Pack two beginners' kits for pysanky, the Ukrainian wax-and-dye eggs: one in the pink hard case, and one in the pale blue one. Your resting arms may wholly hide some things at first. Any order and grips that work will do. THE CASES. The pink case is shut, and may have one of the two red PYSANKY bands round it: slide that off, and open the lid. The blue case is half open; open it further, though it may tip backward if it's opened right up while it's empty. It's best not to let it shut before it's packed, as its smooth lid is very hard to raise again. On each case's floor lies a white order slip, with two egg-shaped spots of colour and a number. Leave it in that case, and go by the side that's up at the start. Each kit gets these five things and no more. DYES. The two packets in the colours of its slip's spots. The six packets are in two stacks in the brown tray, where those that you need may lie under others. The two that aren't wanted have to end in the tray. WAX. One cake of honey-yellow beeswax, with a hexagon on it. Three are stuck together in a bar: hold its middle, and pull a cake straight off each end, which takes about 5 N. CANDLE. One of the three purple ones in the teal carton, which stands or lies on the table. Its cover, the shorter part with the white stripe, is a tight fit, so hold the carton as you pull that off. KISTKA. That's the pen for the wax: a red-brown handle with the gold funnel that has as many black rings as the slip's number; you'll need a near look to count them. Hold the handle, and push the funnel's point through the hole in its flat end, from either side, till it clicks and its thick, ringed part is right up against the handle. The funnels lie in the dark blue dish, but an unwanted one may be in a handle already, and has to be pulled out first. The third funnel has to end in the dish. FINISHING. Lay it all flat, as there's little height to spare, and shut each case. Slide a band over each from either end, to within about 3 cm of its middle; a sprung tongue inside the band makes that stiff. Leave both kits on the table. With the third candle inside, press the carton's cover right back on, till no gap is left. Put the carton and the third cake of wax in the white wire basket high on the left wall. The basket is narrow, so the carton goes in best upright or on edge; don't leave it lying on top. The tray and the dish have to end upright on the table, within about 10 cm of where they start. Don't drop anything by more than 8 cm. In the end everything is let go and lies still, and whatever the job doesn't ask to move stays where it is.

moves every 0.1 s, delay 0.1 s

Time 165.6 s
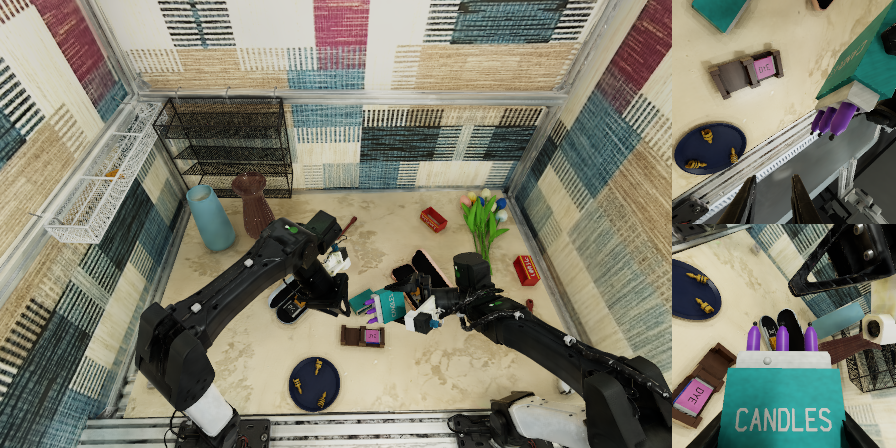C551 R528678335406531510482426564070 L502672325546586478582449474025

R488499484502483502500 L496485488508513490500
R488500487500484501500 L495486488508512490500
R488501488499485501500 L499485490509512490500
R489501488499485501500 L503487493509511489500
R492502487498488501500 L505492496507509491500
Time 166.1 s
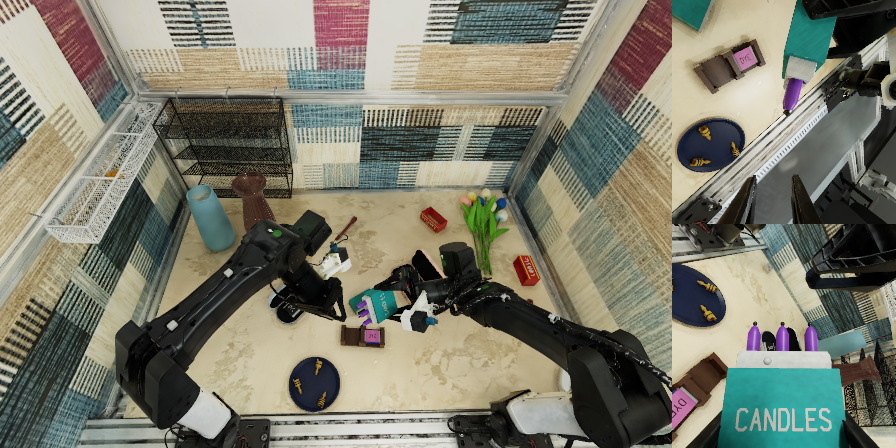C551 R523677335405530497474421555070 L500666320552583478573444460025

R495502486497491501500 L507498499505506494500
R498502486496493500500 L509502502504504495500
R498502488495494500500 L510504504504504496500
R497502489495494500500 L512505505503503496500
R498503488495494501500 L511505504503503496500
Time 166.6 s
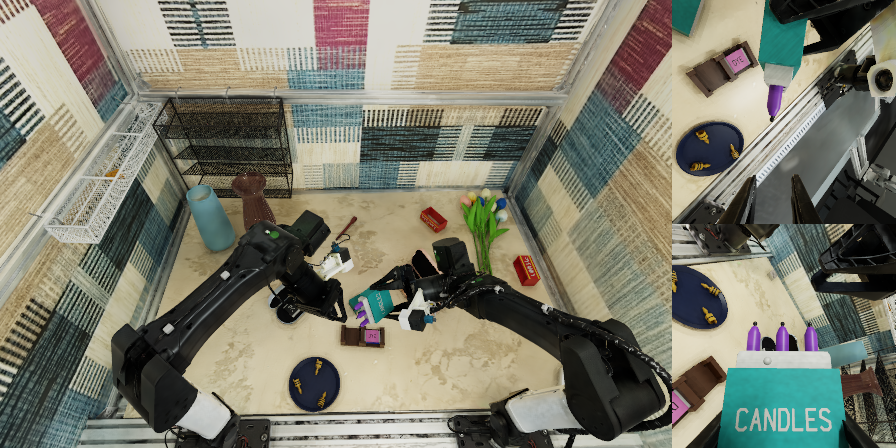C551 R521677335405530492471420552070 L501665319553582478569443456025

R498503488495494501500 L512506505503503497500
R499502488495495501500 L511508505502503497500
R499502489495495500500 L510507505502502497500
R499501489495496500500 L509506505502502497500
R500501490496496500500 L508505504502502497500
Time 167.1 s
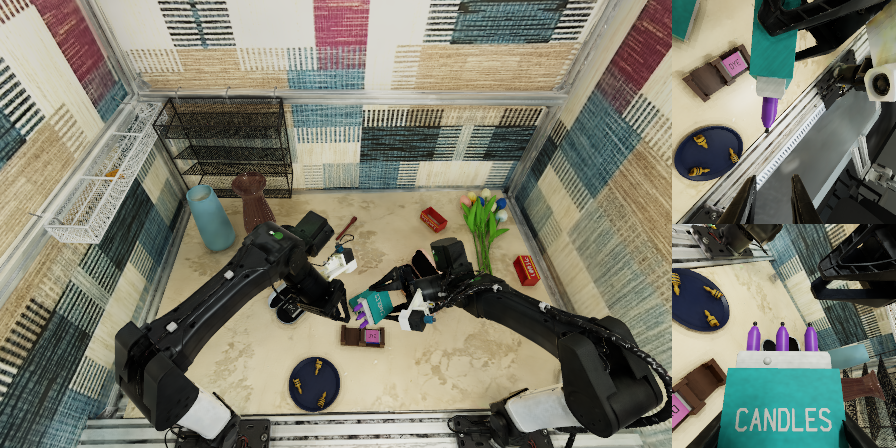C551 R521677334405530490470420552070 L502666320554581478568443454025

R500501493497498500500 L507505504501502497500
R500501496 L507505504501502497500
L507505504501502497500
L506504503502502498500
L504502502
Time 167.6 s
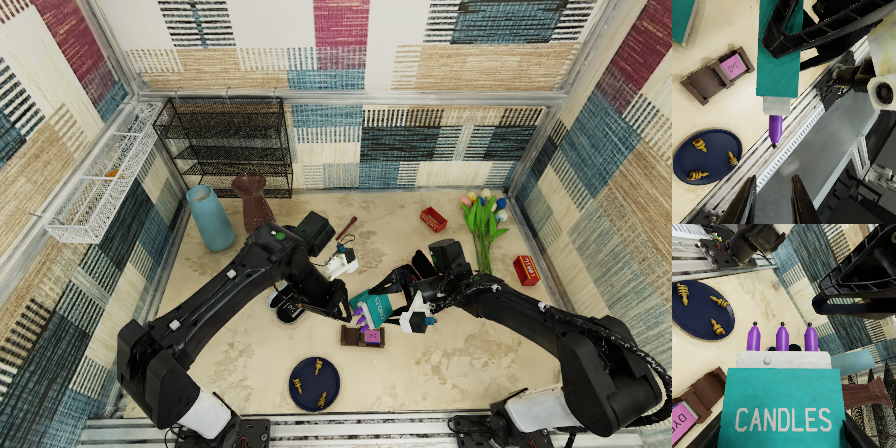C551 R520677332405529486468422554070 L503667320554581478567442454025

L503500501
hold
hold
hold
hold
